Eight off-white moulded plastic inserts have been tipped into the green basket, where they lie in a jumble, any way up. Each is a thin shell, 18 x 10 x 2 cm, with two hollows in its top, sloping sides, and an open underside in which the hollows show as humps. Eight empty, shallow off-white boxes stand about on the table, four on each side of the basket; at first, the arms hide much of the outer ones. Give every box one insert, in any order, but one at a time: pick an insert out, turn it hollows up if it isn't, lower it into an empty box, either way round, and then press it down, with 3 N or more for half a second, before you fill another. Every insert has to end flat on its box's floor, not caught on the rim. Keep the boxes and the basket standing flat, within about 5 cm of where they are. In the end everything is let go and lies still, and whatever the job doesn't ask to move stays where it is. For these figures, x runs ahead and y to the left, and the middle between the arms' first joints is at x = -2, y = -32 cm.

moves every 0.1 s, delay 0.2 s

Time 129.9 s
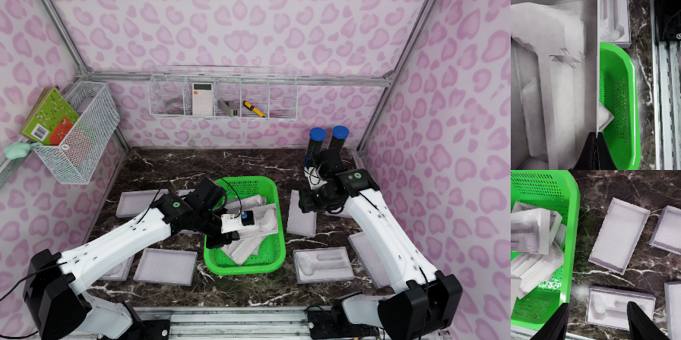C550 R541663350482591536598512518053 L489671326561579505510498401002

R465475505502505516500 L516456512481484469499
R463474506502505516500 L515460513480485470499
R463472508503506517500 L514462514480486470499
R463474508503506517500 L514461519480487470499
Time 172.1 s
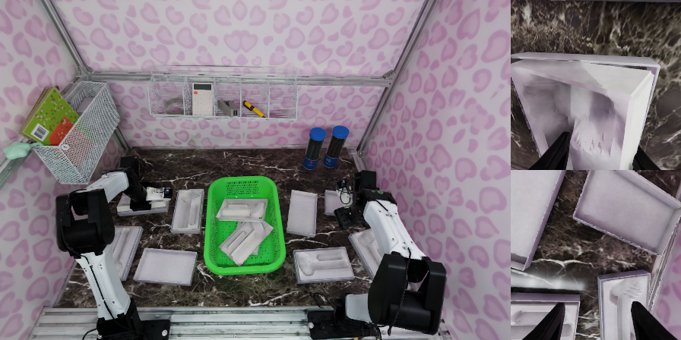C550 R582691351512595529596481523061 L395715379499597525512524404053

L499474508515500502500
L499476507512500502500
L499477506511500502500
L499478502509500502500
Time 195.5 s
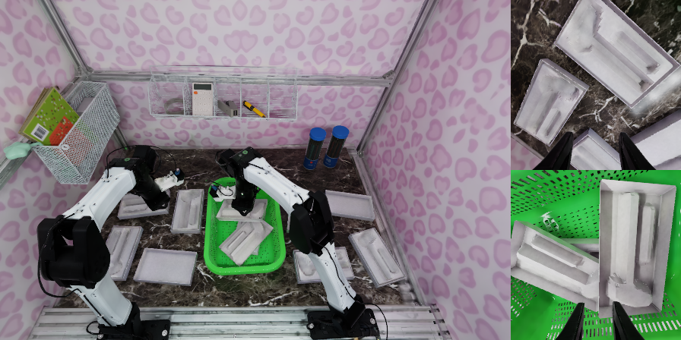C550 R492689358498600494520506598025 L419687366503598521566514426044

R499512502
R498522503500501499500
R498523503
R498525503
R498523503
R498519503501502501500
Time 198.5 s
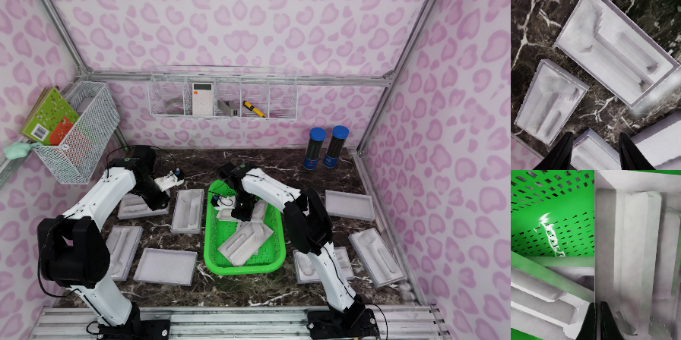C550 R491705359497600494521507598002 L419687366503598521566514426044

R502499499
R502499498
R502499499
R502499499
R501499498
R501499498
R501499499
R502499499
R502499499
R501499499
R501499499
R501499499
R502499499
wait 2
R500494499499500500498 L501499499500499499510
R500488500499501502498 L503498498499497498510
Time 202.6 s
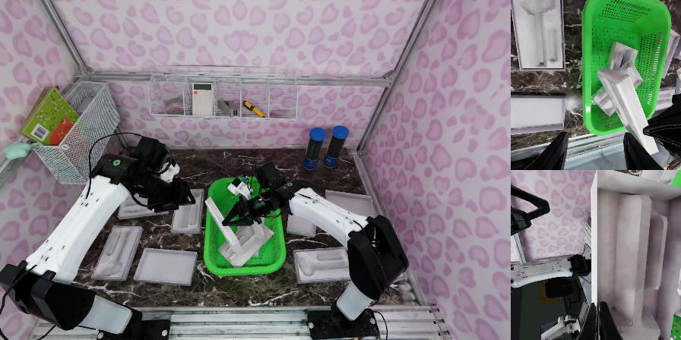C550 R478665334412540475536592517001 L453655344538590522590459513053

R486459504500503523500 L517478492496482489500
R488458502501503522500 L515479495497483489500
R490459500503502520500 L513480498498486491500
R492459500505501519500 L511481499499488491500
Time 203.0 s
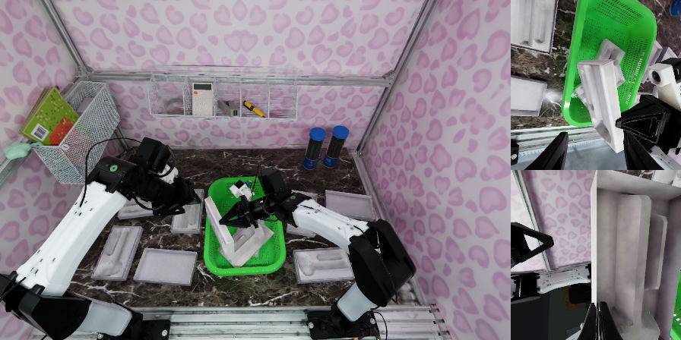C550 R476664334406526478527596502001 L458650340542588524582452531053

R493461500507500517500 L510483500501490493500
R495464500508499515500 L508485500501492494500
R496467499510499513500 L506486501502495495500
R496470499511498512500 L503489502502496497500
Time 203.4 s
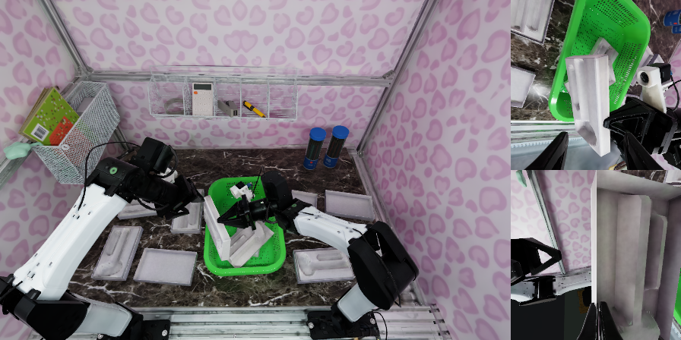C550 R474661334404518480520598494001 L461648339544586525576449540053

R497472498512498511500 L502489503503498498500
R497474499512498510500 L502489502503499498500
R497475498512498510500 L502489503504499498500
R497477499512498509500 L502490502504499498500
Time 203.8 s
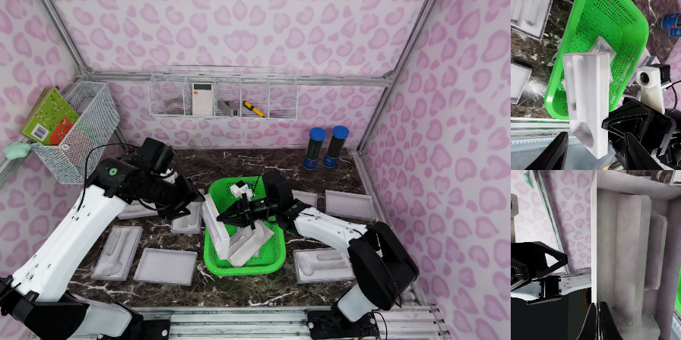C550 R474659334403516480518598494001 L461648339544586526575449542053

R497481500510499508500 L501492502503499498500
R498486501508499506500 L500494501
R498490502506500505500 L500496501
R499493502504500503500 L500498501
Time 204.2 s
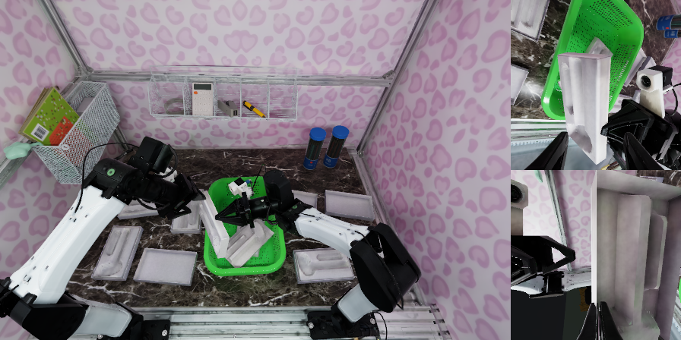C550 R474655334403512479512599500001 L461646339546584528573446542053

R499496502503500502500
hold
hold
hold
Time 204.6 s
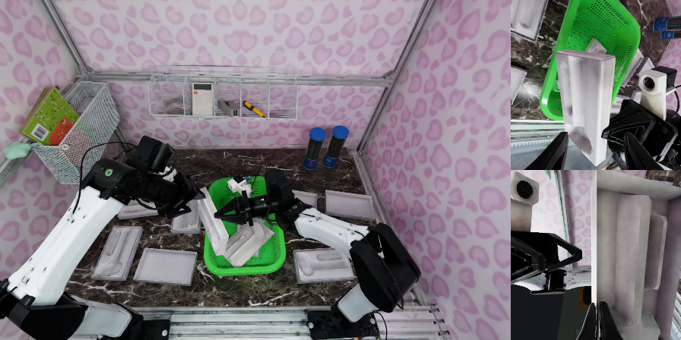C550 R473653334403510480509599504001 L462645339546584529573446542053

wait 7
L504510504500502500500
L507518506500503499500
L508519506500503499500
L509521505499504498500
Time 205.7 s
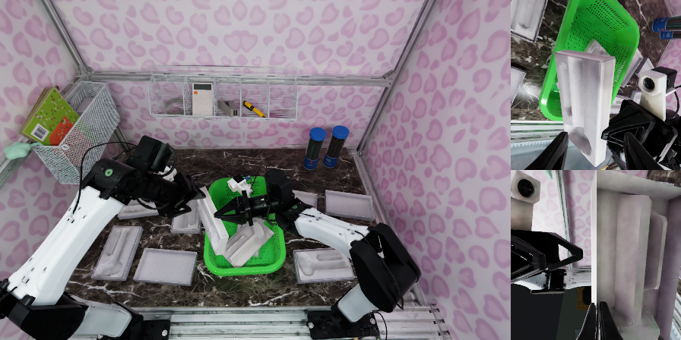C550 R473653334403510480509599505001 L462646340546584529573445541053

L511516505500504496500
L510514503500504497500
L509513503500504496500
L509511502500504496500
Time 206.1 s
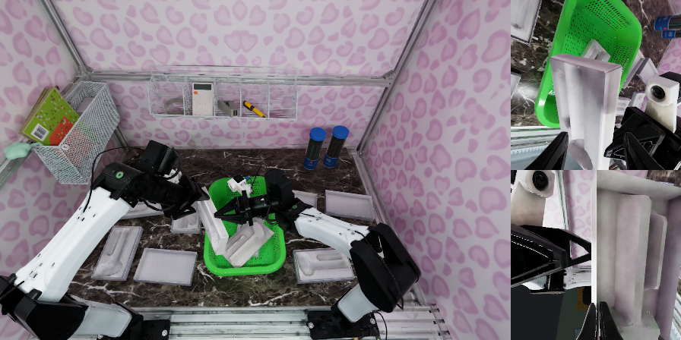C550 R473653334403510479509599505001 L464651342548583528572444541053

L509512501500504496500
L508510500500503497500
L507509501500503497500
L507508502500503497500
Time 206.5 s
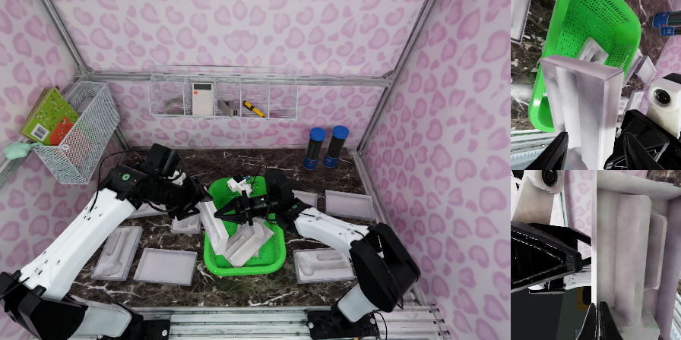C550 R473653334403510479509599505001 L466654343551581528571442539053

L508509501500503497500
L506508500500502497500
L504508499
L503505498
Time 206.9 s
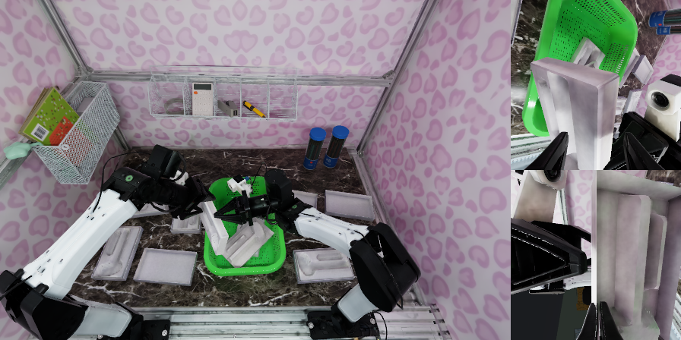C550 R473653334403510479509599505001 L467655344553580528570440538053

L503504497
L502504496
L502504496
L501504496
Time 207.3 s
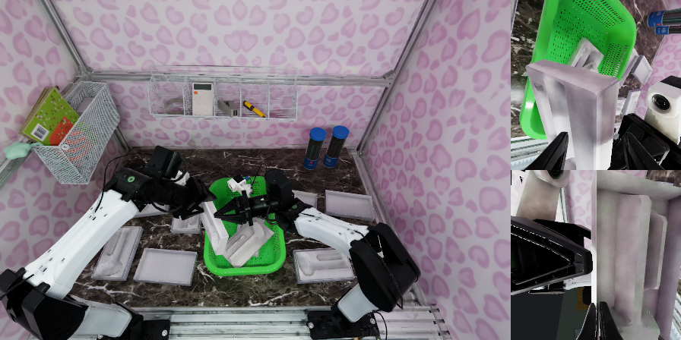C550 R473653334403510479509599505001 L468656345554579529570439537053

L501502498
L501501498
hold
hold
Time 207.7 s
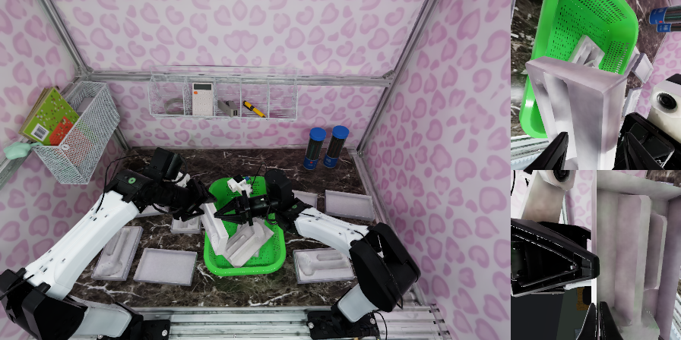C550 R473653334403510479509599505001 L468656344555579527570439537053

L500500500500500501460
L500500500500500501460
L501500500500500500464
L501499501500501500466
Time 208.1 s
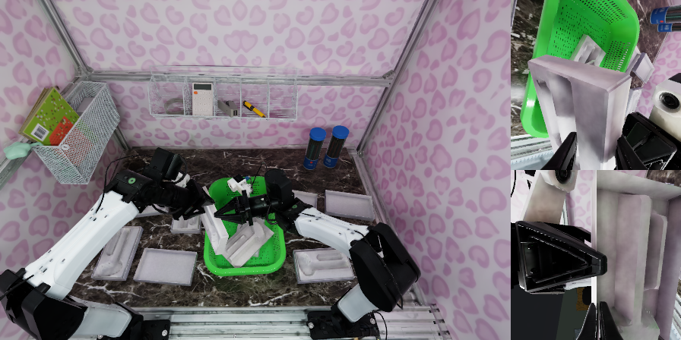C550 R473653334403510479509599505001 L468657344554580527570440538034

L501499501500500500466
L501499501500500500466
hold
hold
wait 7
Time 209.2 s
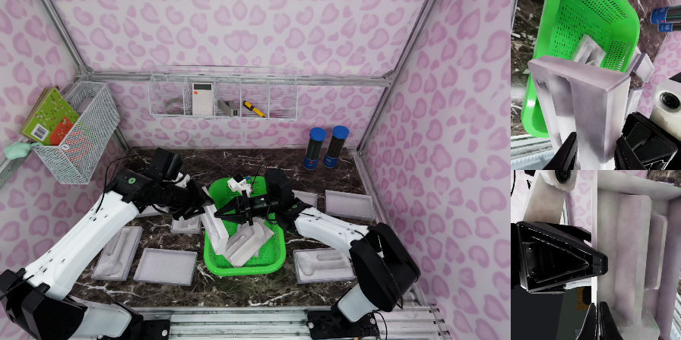C550 R473653334403510479509599505001 L468657343554580527571440537034

hold
R500502499499500499522
R501502499499500499522
R501501499499500499515
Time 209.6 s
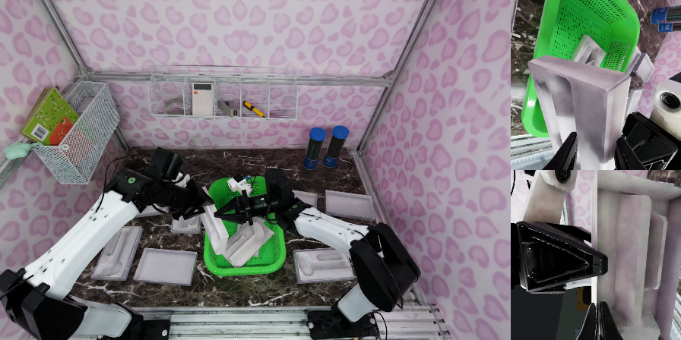C550 R473653334403510479509599505007 L468656343554580527571440537034

L498503500
L498504500
L498504500
R507499503 L494503499
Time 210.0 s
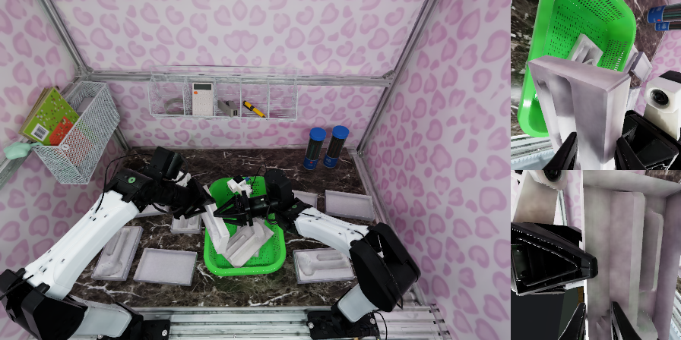C550 R473653334403510479510599503021 L469655344555579527570439536034

R514499505 L490503497
R519501506502501499500 L485507495497498502490
R522502506502502498500 L480511493494496503490
R522504502503502495500 L474517490490492505490
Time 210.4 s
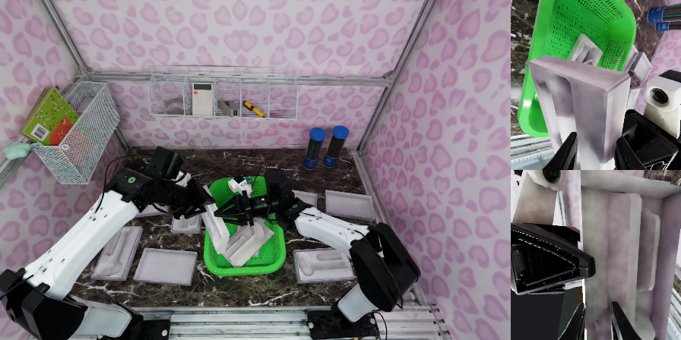C550 R475654335403511480511599504021 L468656344555579527570439537034

R521506498504502493500 L471520487486489507490
R522510497505503490500 L466526484481485509490
R523510499505504488500 L462531483478482511490
R526510503507505486500 L458537482475479512490
